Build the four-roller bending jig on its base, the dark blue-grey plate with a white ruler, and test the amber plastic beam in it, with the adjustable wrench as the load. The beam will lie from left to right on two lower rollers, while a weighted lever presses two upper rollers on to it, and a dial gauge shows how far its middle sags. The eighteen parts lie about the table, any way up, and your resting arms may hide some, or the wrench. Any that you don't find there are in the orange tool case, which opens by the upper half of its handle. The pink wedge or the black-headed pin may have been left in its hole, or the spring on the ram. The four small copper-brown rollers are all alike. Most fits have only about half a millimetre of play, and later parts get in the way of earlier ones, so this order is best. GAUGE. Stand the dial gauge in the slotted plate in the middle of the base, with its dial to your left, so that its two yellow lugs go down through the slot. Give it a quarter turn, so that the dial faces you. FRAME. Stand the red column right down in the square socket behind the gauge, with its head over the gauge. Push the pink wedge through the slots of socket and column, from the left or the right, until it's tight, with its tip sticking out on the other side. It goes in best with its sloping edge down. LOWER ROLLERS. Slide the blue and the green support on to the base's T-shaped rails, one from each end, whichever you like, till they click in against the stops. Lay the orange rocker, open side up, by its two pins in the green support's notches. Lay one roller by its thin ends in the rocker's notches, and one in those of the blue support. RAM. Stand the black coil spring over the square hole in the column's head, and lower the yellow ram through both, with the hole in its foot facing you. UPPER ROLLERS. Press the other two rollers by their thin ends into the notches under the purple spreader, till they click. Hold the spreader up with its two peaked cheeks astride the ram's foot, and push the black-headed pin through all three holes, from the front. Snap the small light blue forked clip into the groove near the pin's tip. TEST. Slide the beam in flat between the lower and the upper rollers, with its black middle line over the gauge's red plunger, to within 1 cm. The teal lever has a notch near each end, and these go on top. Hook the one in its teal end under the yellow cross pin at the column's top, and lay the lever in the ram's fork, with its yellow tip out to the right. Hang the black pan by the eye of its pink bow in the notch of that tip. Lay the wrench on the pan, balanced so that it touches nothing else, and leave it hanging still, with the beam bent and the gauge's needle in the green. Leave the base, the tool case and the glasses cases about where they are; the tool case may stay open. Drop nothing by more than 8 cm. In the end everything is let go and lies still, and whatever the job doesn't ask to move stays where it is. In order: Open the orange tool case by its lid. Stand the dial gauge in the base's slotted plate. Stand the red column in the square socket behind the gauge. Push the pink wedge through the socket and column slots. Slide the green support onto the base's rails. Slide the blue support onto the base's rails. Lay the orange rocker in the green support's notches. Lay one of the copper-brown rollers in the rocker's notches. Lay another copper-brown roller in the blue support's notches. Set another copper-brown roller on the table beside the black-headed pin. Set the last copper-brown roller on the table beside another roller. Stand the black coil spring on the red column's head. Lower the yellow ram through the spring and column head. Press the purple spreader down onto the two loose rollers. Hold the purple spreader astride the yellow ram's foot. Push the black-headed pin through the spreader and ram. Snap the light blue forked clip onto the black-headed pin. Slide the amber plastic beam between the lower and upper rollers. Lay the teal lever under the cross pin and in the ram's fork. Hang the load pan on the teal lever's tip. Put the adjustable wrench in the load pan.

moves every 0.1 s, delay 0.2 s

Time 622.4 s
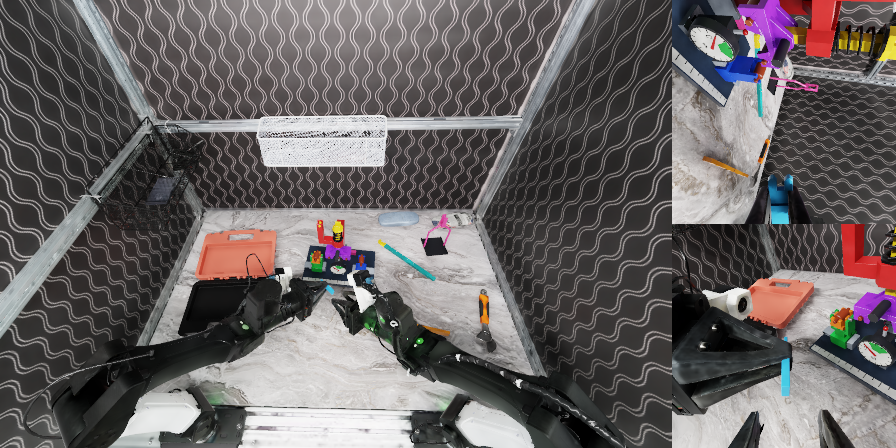C548 R496673341429532563571529564038 L489673348572531562518405526013

R493486512502503504500
R493487512502503504500
R493486512502503504500
R493487512502502504500
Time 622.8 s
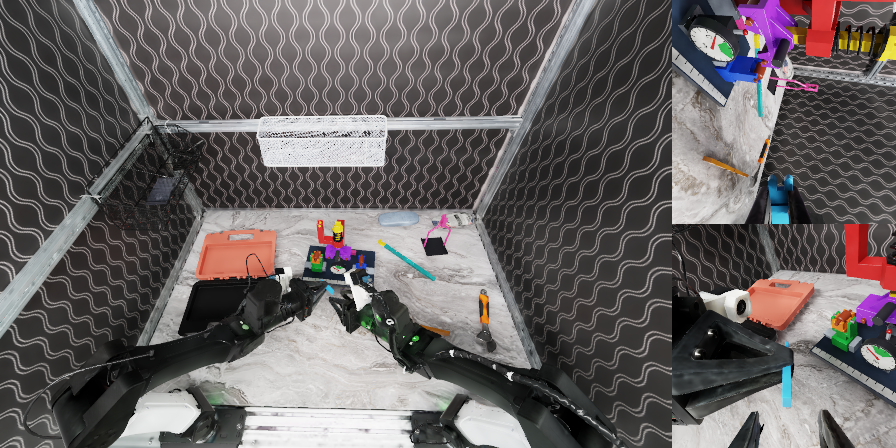C548 R495673342430531564571529564038 L489673348572531562518405526013

R493488511502502504500
R494487510502502504500
R496487509502502504500
R497485508502502504500
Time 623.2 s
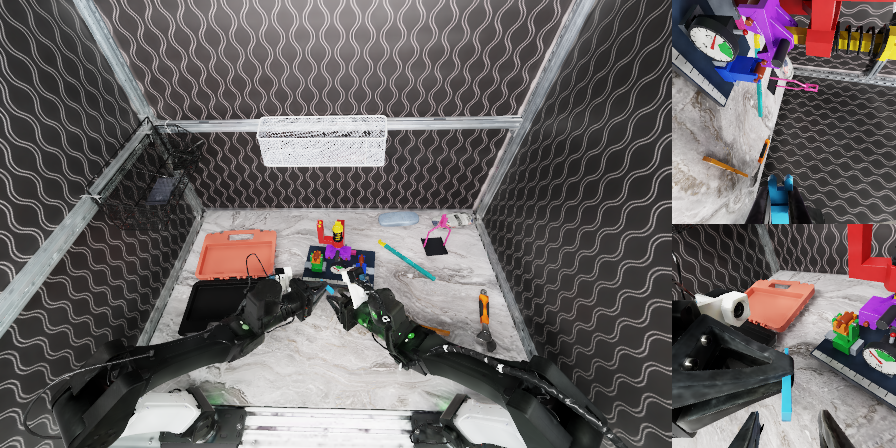C548 R493674344430532564571529564038 L489673348572531562518405526013

R497485507502502504500
R497485507501502504500
R497486507501502503500
R498489506501502503500
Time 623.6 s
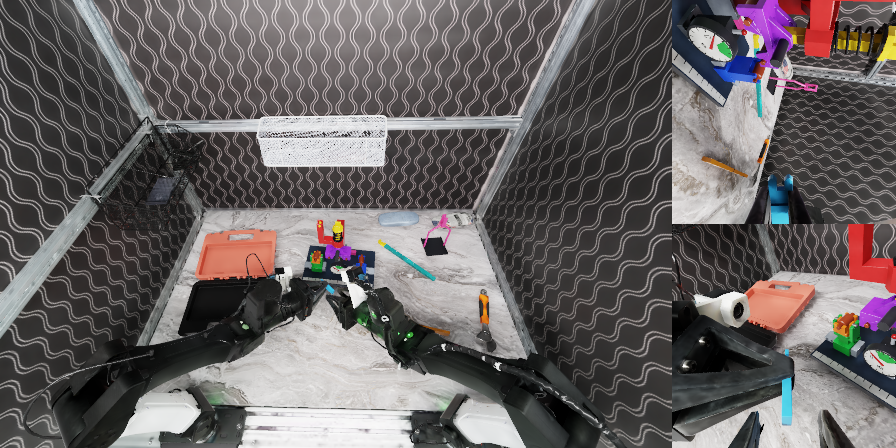C548 R492673345429530564571529564038 L489673348572531562518405526013

R500495504
R502501502
R502501501
hold
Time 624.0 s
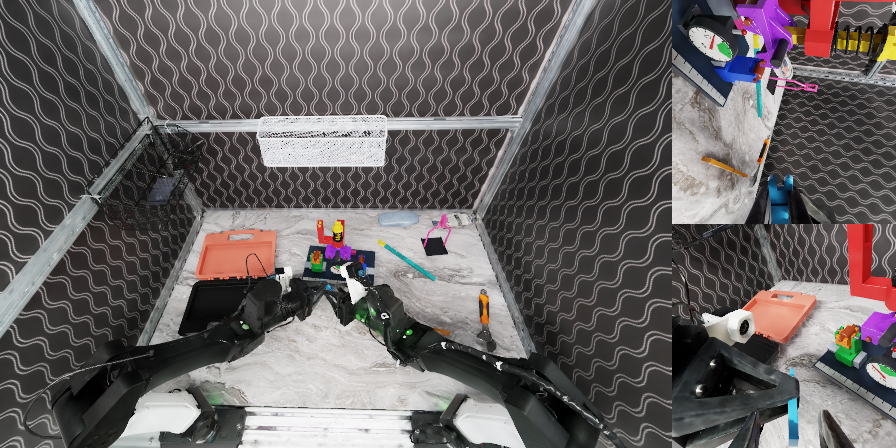C548 R492670346429528565571530564038 L489673348572531562518405526013

hold
R501501500500501499463
R500501500500500499463
R500501500500500500484
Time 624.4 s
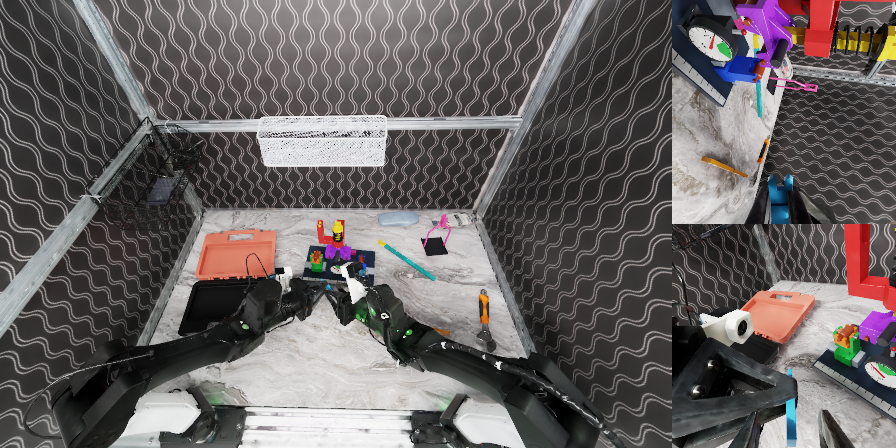C548 R492670346430528566571530563017 L489673348572531562518405526013

hold
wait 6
L500500500500500500516
L500500500500500500516
L500500500501500500514
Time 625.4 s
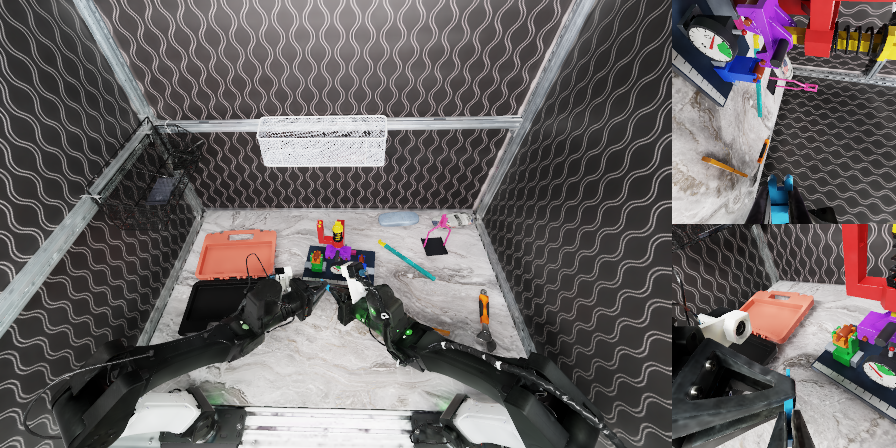C548 R492670346430528566571530563005 L489673348572531562518405526014

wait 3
L498501497500500501500
L497503495499500502500
L491502490
L485501486
R505502495500494497496 L481501483498500503500
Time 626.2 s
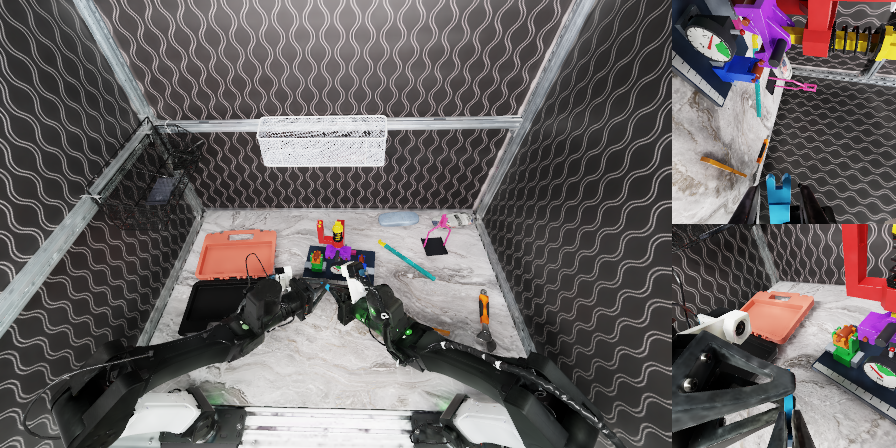C548 R492670346430528566571530563005 L488671347572530562517405525028

R509504490500488494496 L480506481497500504500
R515502490502484493496 L484511485497500505500
R519500490503483492496 L487516490496500505500
R518500489503481493496 L490518494496500505500
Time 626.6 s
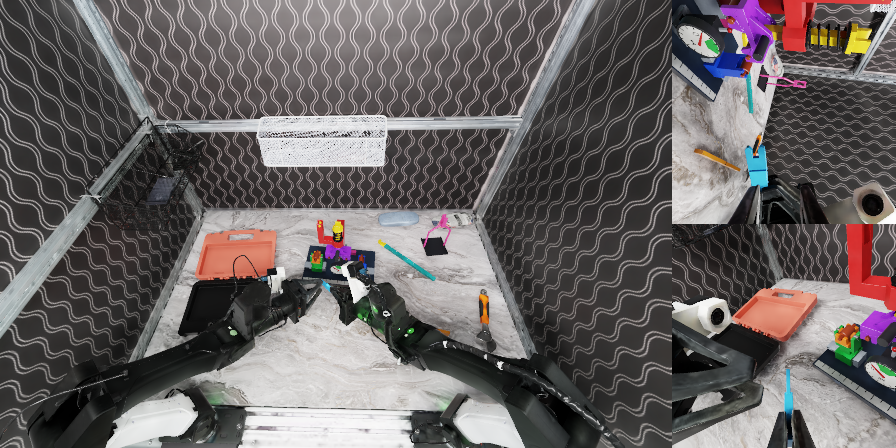C548 R495669346426528561567528568005 L484666343573527563515404523028

R516502487503480492496 L491518495497500505500
R520502496504477491496 L485515495499498507500
R525499505506475491496 L478514497501496508500
R518495506506478494496 L479513498501496508500
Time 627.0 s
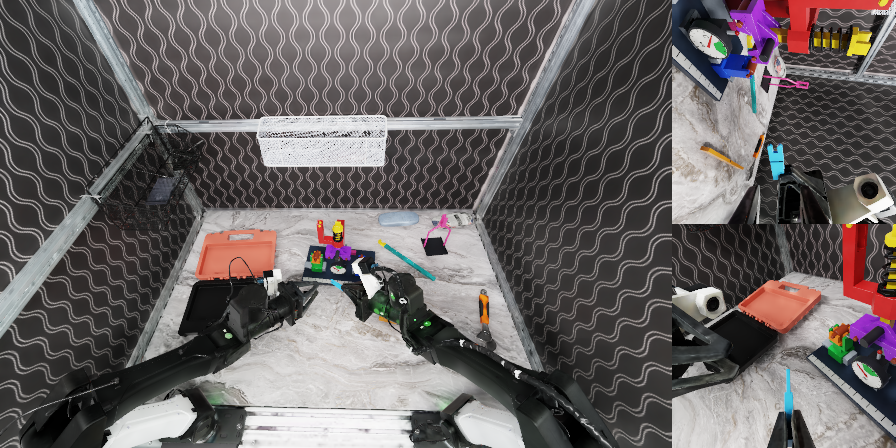C548 R502670346421532553560523576005 L483668343572529563517404524028

R512499509505477494496 L470514501503493510500
R508506511504476493496 L461515502504490512500
R509506514503479493496 L458514502504489513500
R510507520503481493496 L456512502505489513500
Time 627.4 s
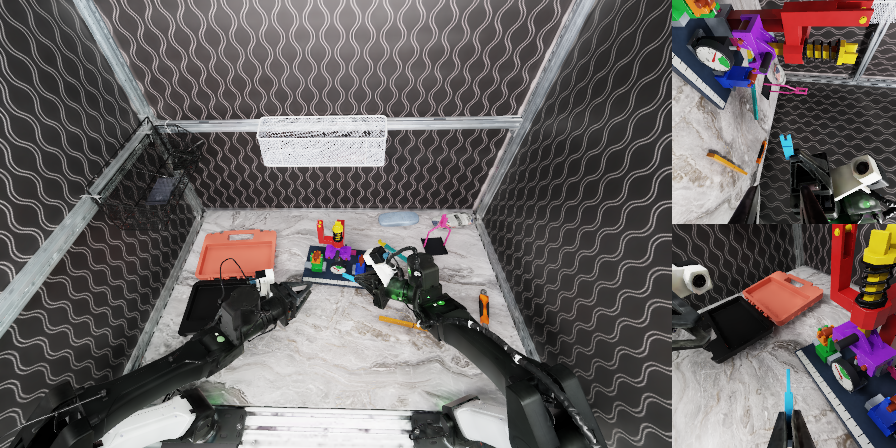C548 R509669354416534541548515586005 L476666343567528568520404520028

R507508520502480494496 L456513502505489513500
R506510525502480494496 L453516502505488514500
R505512527500482495496 L453514501506488514500
R503513525499483495496 L454512502506489514500
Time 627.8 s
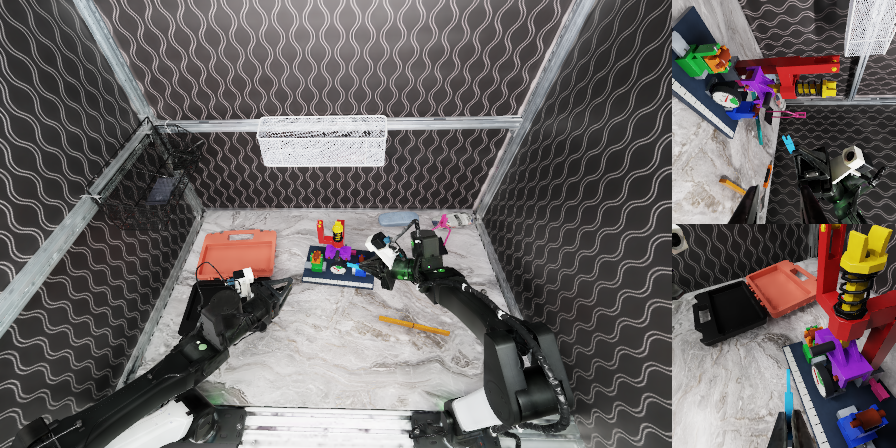C548 R513671367413539531536507593005 L463664345556525579524404513028

R501511523499484496496 L456512502506489513500
R500510519498487497496 L456511502506489513500
R500510516497489498496 L456511502506490513500
R499509512496491499496 L459509502506491512500
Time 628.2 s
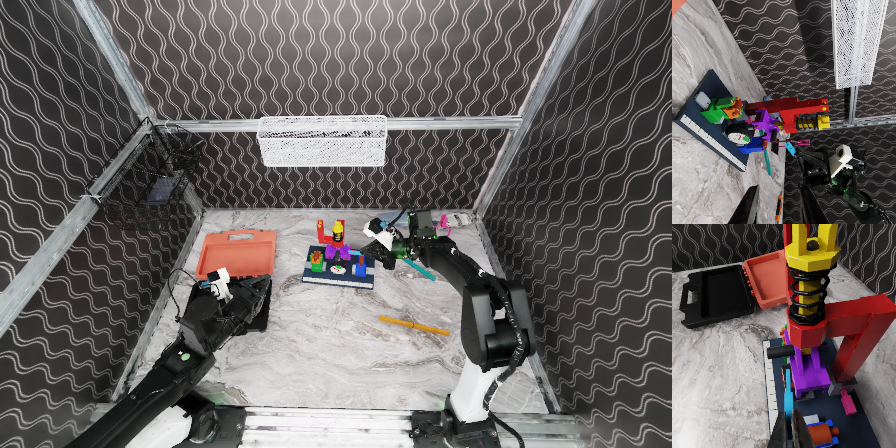C548 R513675380413543522525501597005 L449662347543520588531405506028

R496507510497492500496 L461509501506491511500
R494506507496493501496 L468509500505493511500
R493505505496494501496 L471508501505494509500
R494503501495495501496 L481505501504497507500
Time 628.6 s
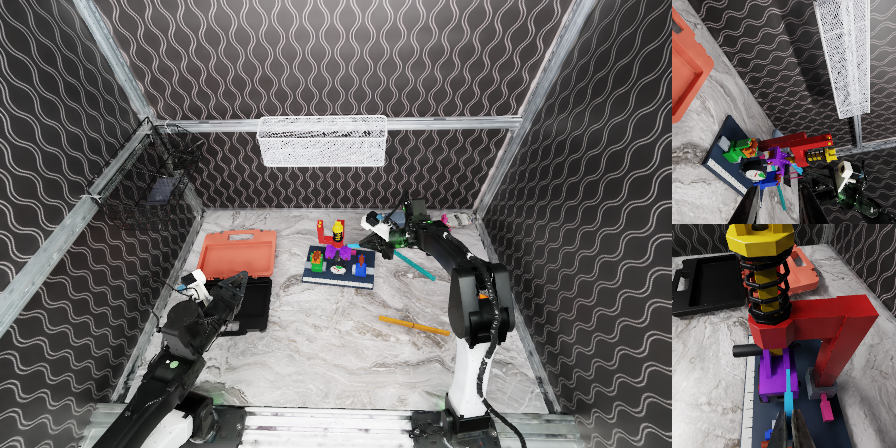C548 R513677388413546518520499598005 L434661349528515595538408503028

R494502497495496502496 L485505500504498506500
R492502495495496502496 L489506499503499505500
R490502495495496502496 L488507499502498505500
R489502495495497502496 L489507499502498504500
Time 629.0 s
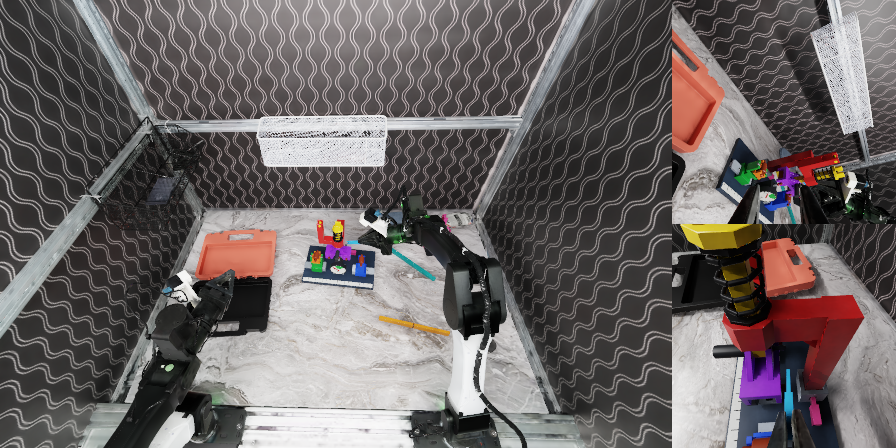C548 R512678391413546517518498598005 L426660350521511597543410501028

R490502494495497502496 L491506500501498503500
R492502494495497502496 L494507499501499503500
R492502494495498502496 L494508499
R491502494495498502496 L493510499499499502500
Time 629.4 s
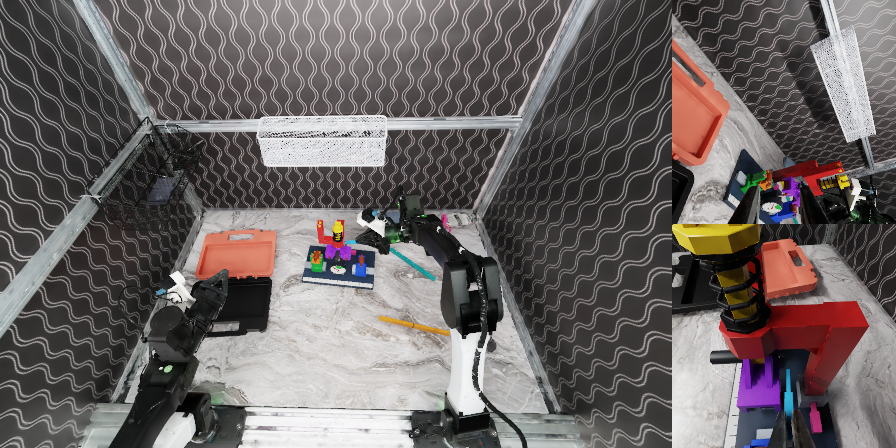C548 R510678391413546516517498598005 L423660350517508598544410500028

R490502493495497502496 L492511500499498502500
R492503493495497501496 L496511499
R494503493495498501496 L498511499
R496503494495498501496 L499511499
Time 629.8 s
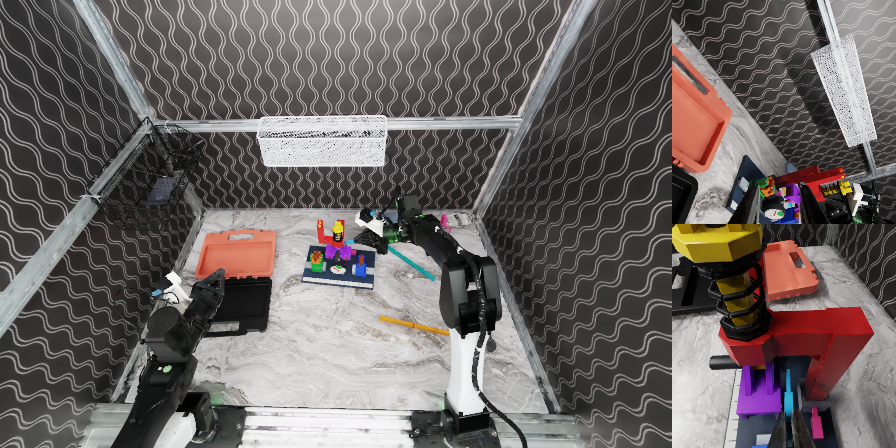C548 R509679391412545516516498599005 L421659350515507599545411500028

R496502494495498501496 L500510499
R496502494495498501496 L500510499
R496502494495498501496 L500511499
R497502494495499501496 L500509499
R498501494496499501496 L500505500
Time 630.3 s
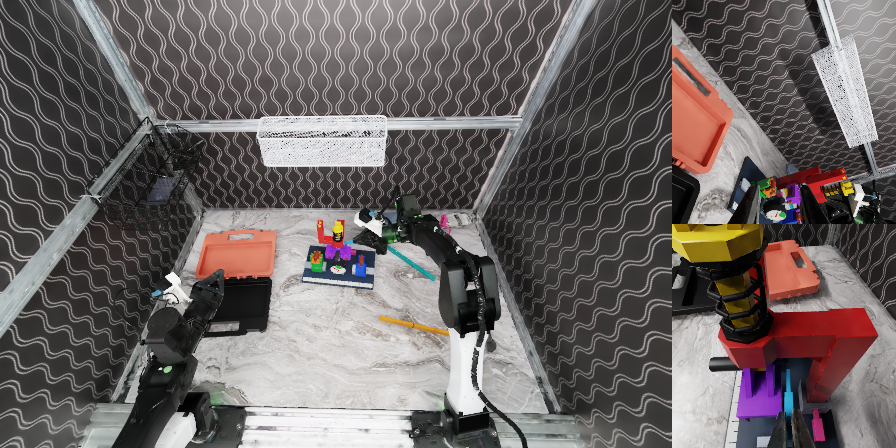C548 R508679391412546515516499599005 L421661350515508599546411501028

R499500495497499501496
R499500497
R499499498
hold
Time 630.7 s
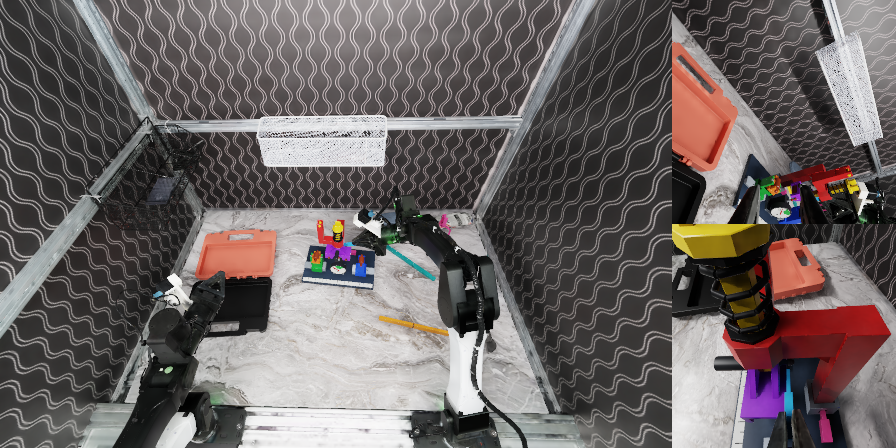C548 R508679390412546513515501599005 L421662350515509598546411501028

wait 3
R499497499501501502496
R498495500503502503496
R498497500504503502496
R498496499505503501496
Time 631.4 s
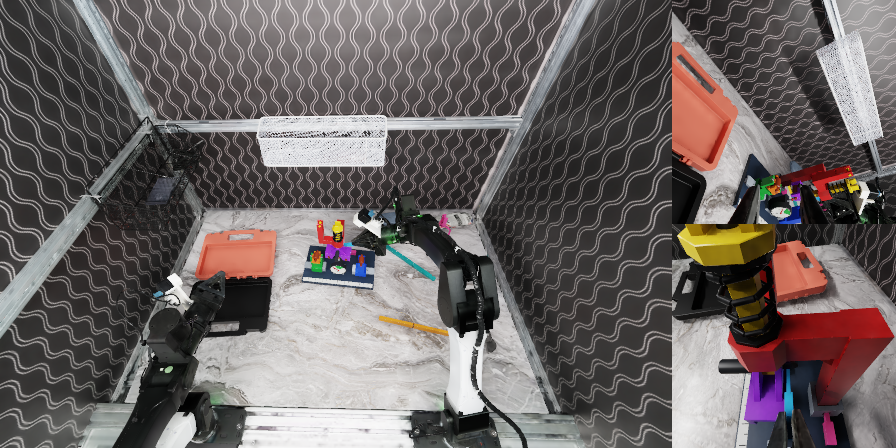C548 R507679389411544512515503599005 L421662350515509598546411501028

R500494499505504499496
R501493500504503498496
R501493500504503497496
R501493500504502497496
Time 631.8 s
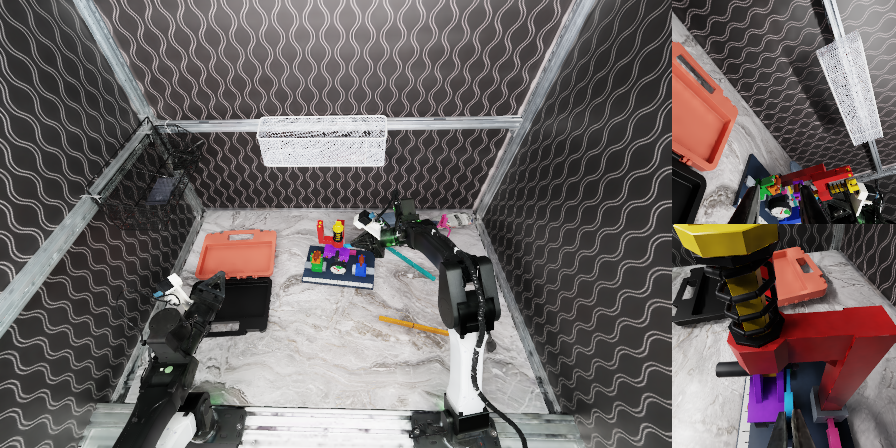C548 R506680389410541513516504599005 L421662350515509598546411501028

R501493500504502497496
R501494500504502498496
R501495500504501498496
R501495501503501499496
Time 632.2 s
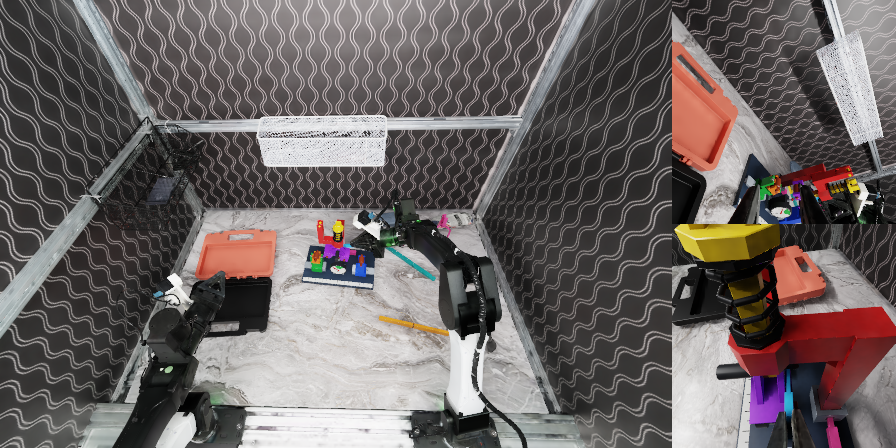C548 R506680389411543515517502598005 L421662350515509598546411501028

R501496502
R501499502
R501500502
R501501502
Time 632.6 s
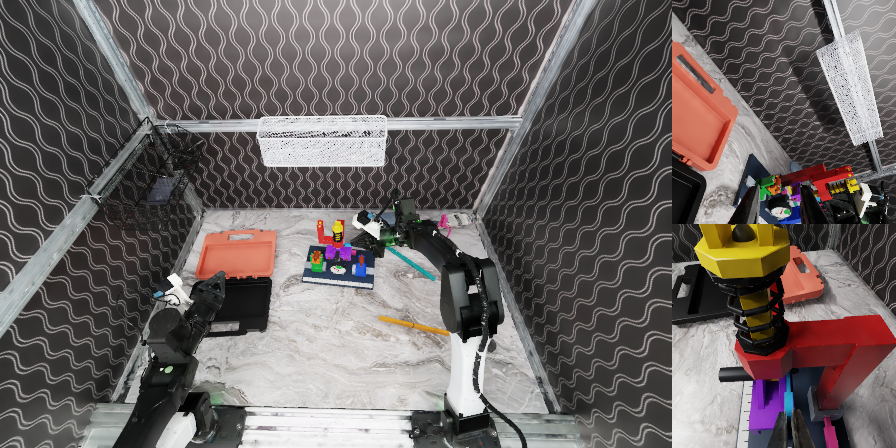C548 R506678389411543516518500598005 L421662350515509598546411501028

R501501501
R501501501
R501501501
R501501501
R501501501
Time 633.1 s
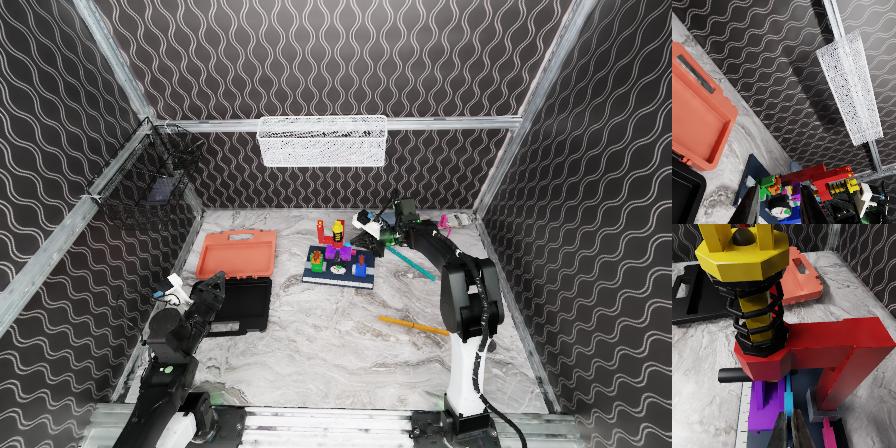C548 R506678389411543516518499598005 L421662350515509598546411501028

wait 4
R502501501500499500496
R503501501501497500496
R500501501501497500496
R496501501501496500496
R495505501
R494507502
R494510502
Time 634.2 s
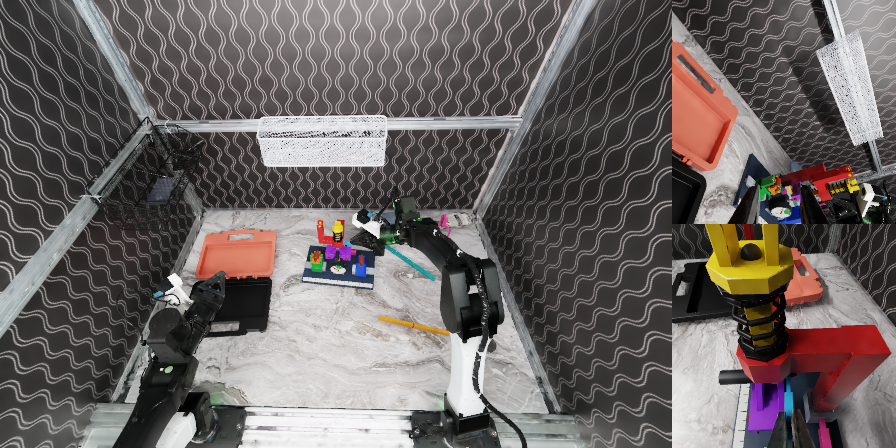C548 R506676389411543516516496599005 L421662350515509598546411501028

R493511501497499500496
R494511500497499500496
R494510500497499500496
R494510500497499500496
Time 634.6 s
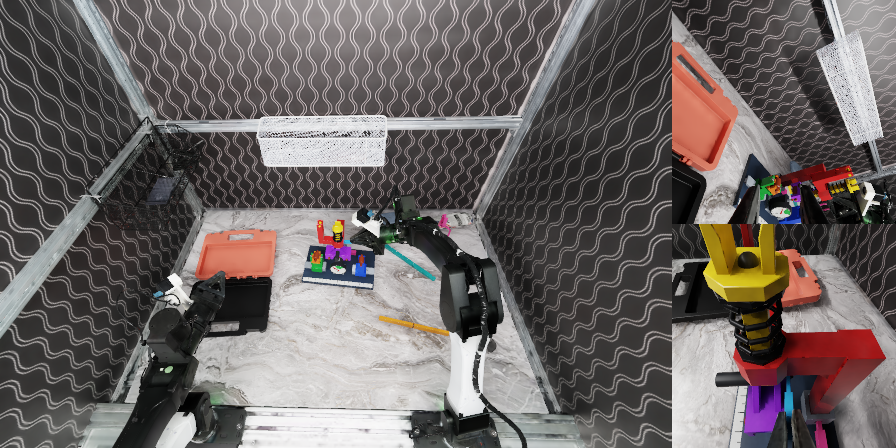C548 R506676390411543516516496599005 L421662350515509598546411501028

R495510500497499500496
R495510500497499500496
R495510501497499500496
R496509500
R497509499
R498510498
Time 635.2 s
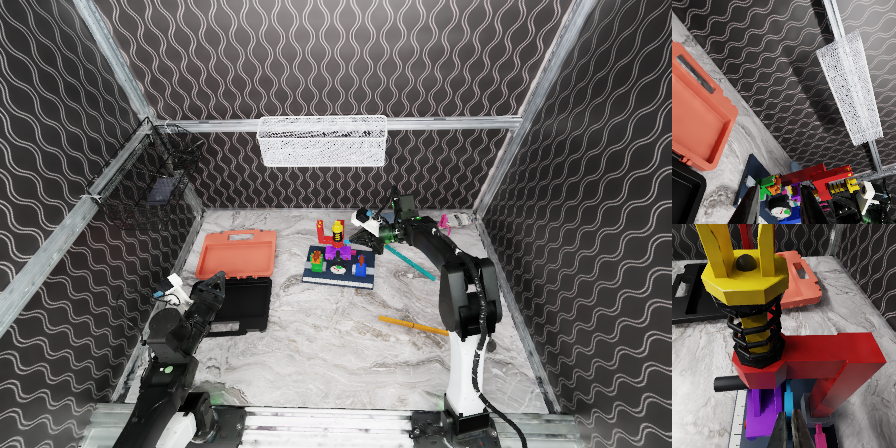C548 R505676390411542515515496599005 L421662350515509598546411501028

R498510498
R499509497497500498496
R503507499497501498496
R507506500497502498496
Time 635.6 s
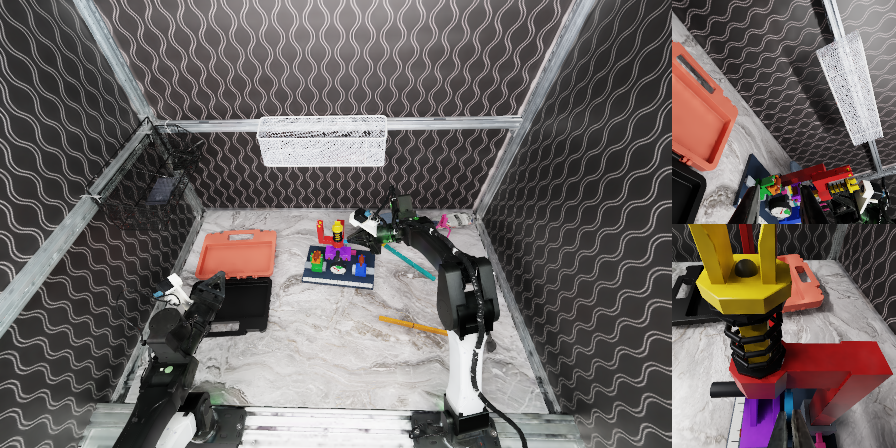C548 R503677390410541514513495599005 L421662350515509598546411501028

R508505501498502498496
R507505500498502498496
R505505500
R504504499
R504504499
R502504499
R501504500
R499504500498500499496
R498504500
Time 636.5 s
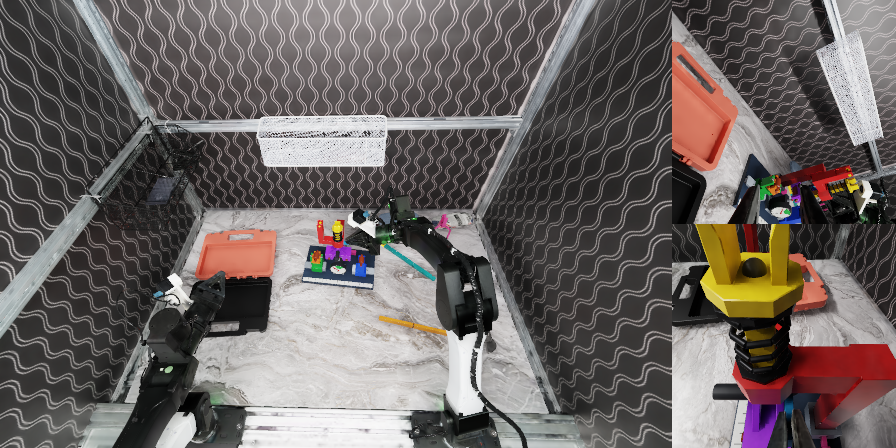C548 R503677390410542513513496599005 L421662350515509598546411501028

R497504500
R497504501
R497504501
R497504501
R497504500
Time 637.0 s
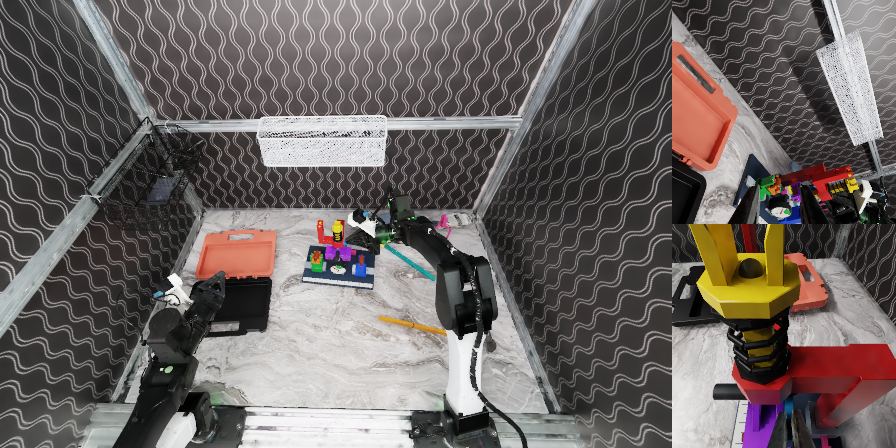C548 R503677390410542513513497599005 L421662350515509598546411501028

R496504499
R496504499
R496504499
R496504499
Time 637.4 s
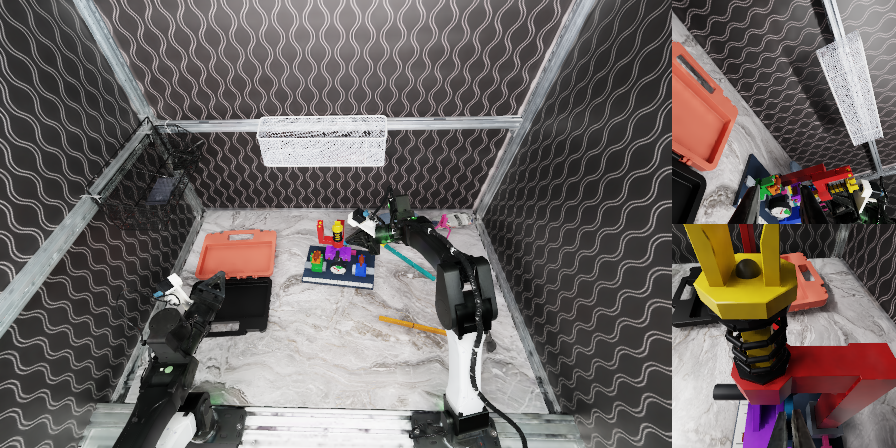C548 R503677390410542513513498599005 L421662350515509598546411501028

R496504499
R497504499
R498504499
R499503500
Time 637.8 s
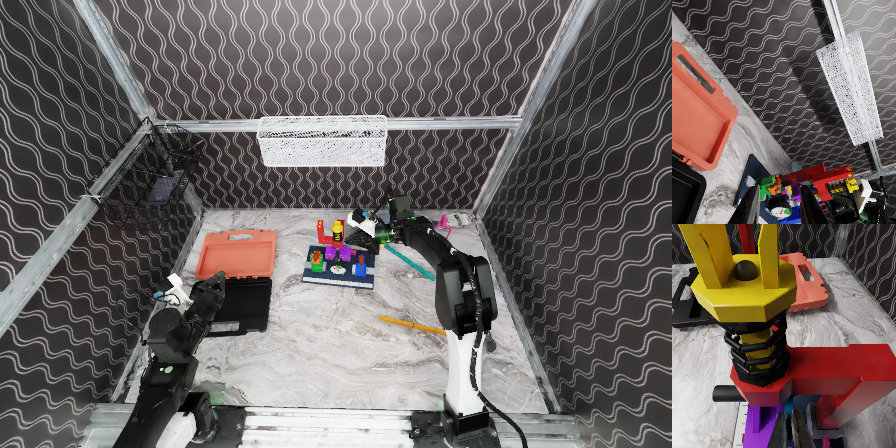C548 R502677390410542513513498599005 L421662350515509598546411501028

R499503499
R499502499
R500502499
hold
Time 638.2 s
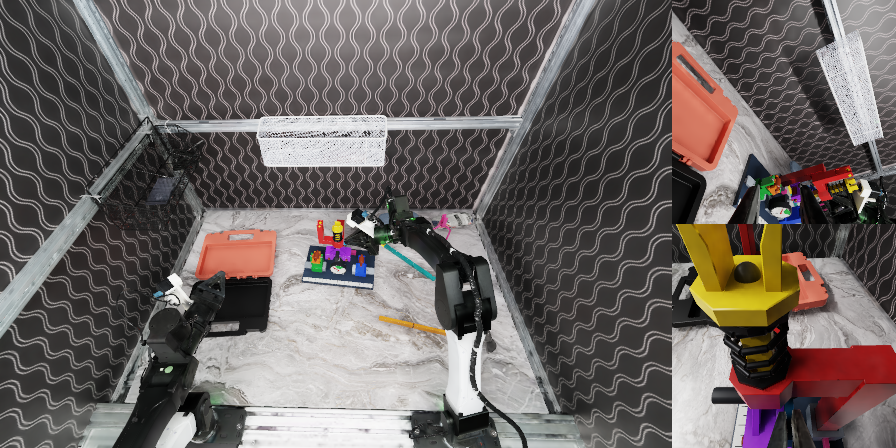C548 R502678390410542513513497599005 L421662350515509598546411501028

hold
R504502500
R508502500498500500496
R511503500497500500496
R510502500
R510502498496500500496
R513503498495500500496
R513503498494500500496
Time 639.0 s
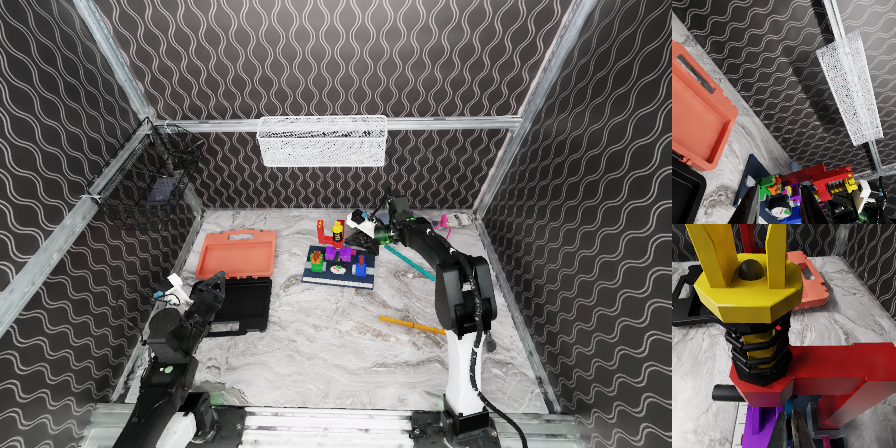C548 R502678390410542513513497599005 L421662350515509598546411501028

R514502499494500501496
R516503500494500501496
R515503500495500501496
R513503500495500500496
